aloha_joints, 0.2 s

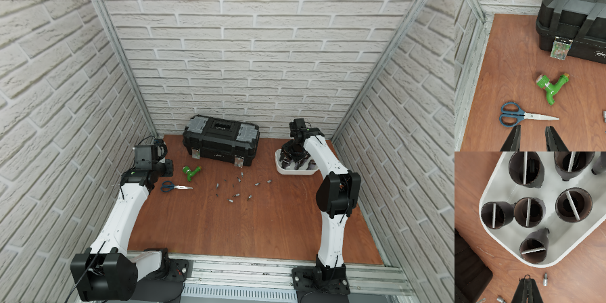R joints 9 126 120 -66 1 63, 497 -231 143, 31 3 -95, -77 -58 -27, 4. L joints 5 69 62 -37 0 1, 349 333 234, 71 6 -70, 7 -100 -1, 21. Camera -93 37 870, 64 5 -77, 6 -100 -1
[0.086, 1.203, 1.088, -0.650, -0.004, 0.009, 0.22, 0.160, 2.192, 2.101, -1.152, 0.024, 1.097, 0.04]

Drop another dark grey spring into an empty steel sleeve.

[0.086, 1.203, 1.088, -0.650, -0.004, 0.009, 0.23, 0.069, 2.253, 2.157, -1.035, -0.006, 1.014, 0.00]
